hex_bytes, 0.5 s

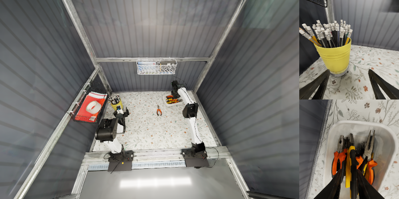R 300 788 700, 17 92 34, 41 25 -88, 32. L -288 766 509, -25 16 96, 97 -4 26, 89. Camera 884, 0 77 64, 100 0 0

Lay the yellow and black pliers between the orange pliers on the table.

8038007F7807808802A05800800800800800800000
